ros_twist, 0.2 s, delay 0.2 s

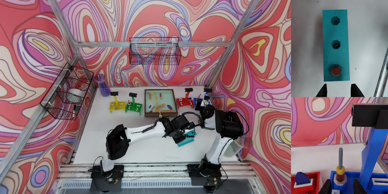R 482 -391 107, 98 -13 -13, -13 -99 1, 30. L 173 -160 133, 15 -47 -87, -95 -32 1, 29. Camera -122 58 885, 64 0 -77, -1 -100 -1

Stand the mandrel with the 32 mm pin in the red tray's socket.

right_twist: {linear: {x: 0.000, y: 0.000, z: 0.000}, angular: {x: 0.00, y: 0.00, z: 0.00}}
right_gripper: {position: 0.031}
left_twist: {linear: {x: 0.005, y: -0.003, z: -0.006}, angular: {x: -0.01, y: 0.00, z: 0.00}}
left_gripper: {position: 0.030}
